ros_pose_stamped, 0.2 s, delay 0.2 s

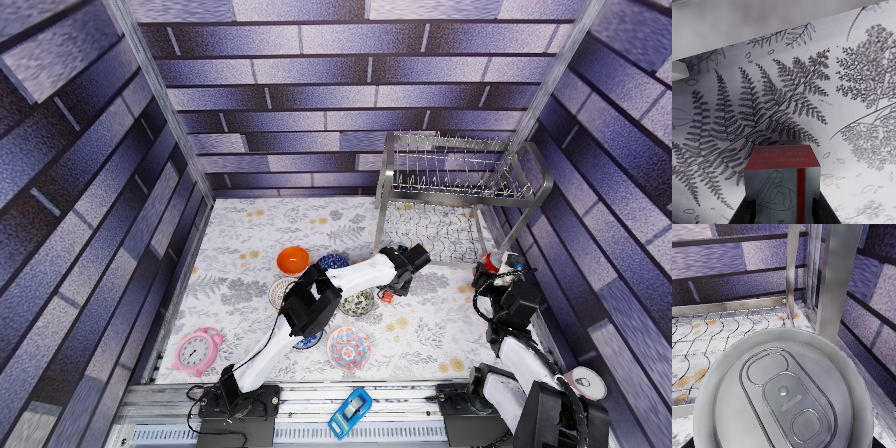R 303 -394 155, 95 -21 -24, -23 -97 -6, 65. L 315 -121 32, 31 -10 -95, -39 -92 -3, 32. Camera -130 56 884, 64 0 -77, -1 -100 -1
right_pose: {position: {x: 0.3030, y: -0.3944, z: 0.1550}, orientation: {x: 0.781, y: -0.109, z: 0.613, w: 0.049}}
right_gripper: {position: 0.0648}
left_pose: {position: {x: 0.3150, y: -0.1212, z: 0.0322}, orientation: {x: 0.967, y: -0.197, z: 0.162, w: 0.018}}
left_gripper: {position: 0.0319}

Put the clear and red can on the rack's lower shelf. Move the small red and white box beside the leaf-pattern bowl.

right_pose: {position: {x: 0.3031, y: -0.3943, z: 0.1551}, orientation: {x: 0.781, y: -0.109, z: 0.613, w: 0.049}}
right_gripper: {position: 0.0237}
left_pose: {position: {x: 0.3143, y: -0.1251, z: 0.0279}, orientation: {x: 0.967, y: -0.199, z: 0.157, w: 0.025}}
left_gripper: {position: 0.0293}
